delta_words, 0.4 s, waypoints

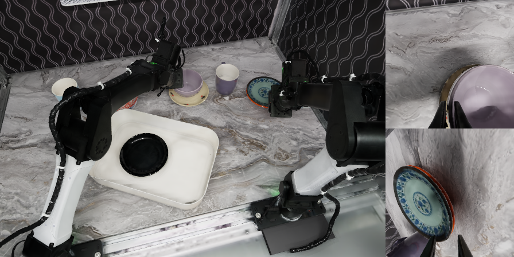R 278 667 542, 0 83 55, -2 55 -83, 27. L -75 651 639, 9 75 65, 100 -9 -3, 13. Camera 723, 0 84 55, 100 0 0

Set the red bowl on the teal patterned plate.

R left 1 down 13 near 5 tipnear 1 open 1 L left 1 up 8 open 20
